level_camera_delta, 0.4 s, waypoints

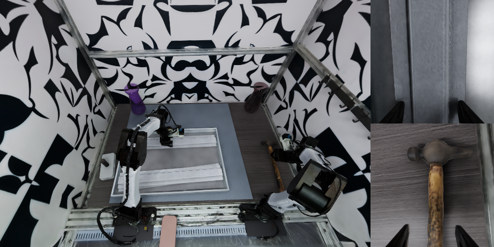R 523 816 384, -6 89 44, 99 10 -7, 52. L -86 858 501, 34 94 1, 4 0 -100, 61. Camera 880, 0 80 60, 100 0 0

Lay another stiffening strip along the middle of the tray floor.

R500500500500500500501 L500471492500500502501
